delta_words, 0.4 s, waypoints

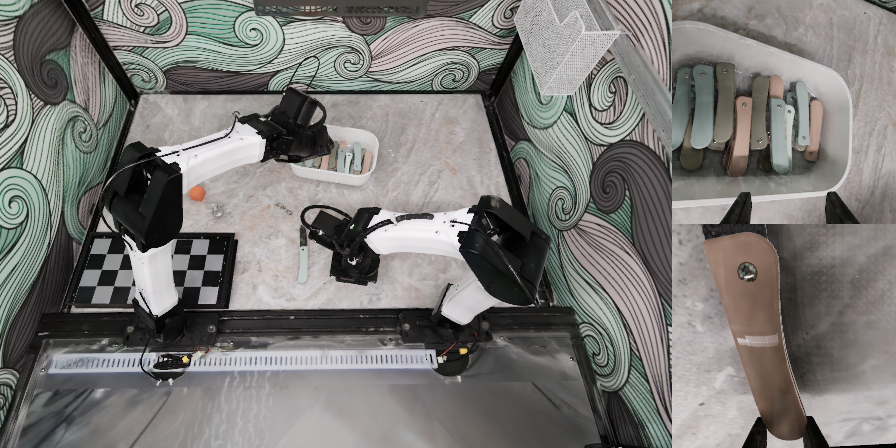R 47 816 285, -4 100 -2, 99 4 -14, 21. L -24 703 585, 42 75 51, 89 -46 -6, 44. Camera 847, 1 88 47, 100 -1 0

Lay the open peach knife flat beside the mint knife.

R left 4 down 8 near 3 tipnear 2 tipright 1 close 21 L right 15 down 43 away 45 tipnear 6 cw 5 tipleft 9 open 1
